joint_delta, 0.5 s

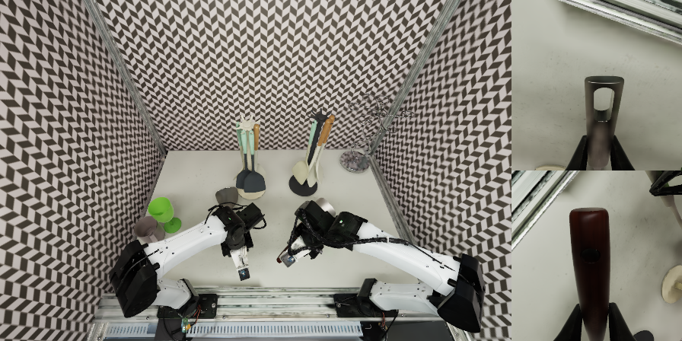R joints 51 71 57 -50 -10 -79, 158 -61 145, 11 44 -89, 72 59 38, 21. L joints -49 80 58 -65 -1 115, 160 128 99, 4 -3 -100, -28 96 -4, 20. Camera -111 57 883, 63 1 -78, 0 -100 -2

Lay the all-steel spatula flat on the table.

R532604528409544274479 L392539353629362480480
